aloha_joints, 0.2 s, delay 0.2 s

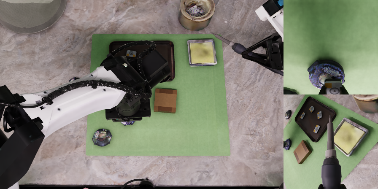R joints -11 106 72 -56 -52 -44, 350 -240 124, 17 77 -62, 61 -58 -55, 18. L joints -48 110 73 -53 0 -53, 226 42 37, 1 -1 -100, 7 -100 1, 17. Camera 0 5 859, 32 1 -95, 0 -100 -1
[-0.839, 1.923, 1.278, -0.919, 0.008, -0.931, 0.18, -0.189, 1.842, 1.261, -0.976, -0.900, -0.765, 0.19]

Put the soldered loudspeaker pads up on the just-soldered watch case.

[-0.832, 1.930, 1.267, -0.920, 0.008, -0.949, 0.11, -0.189, 1.842, 1.261, -0.976, -0.900, -0.765, 0.00]
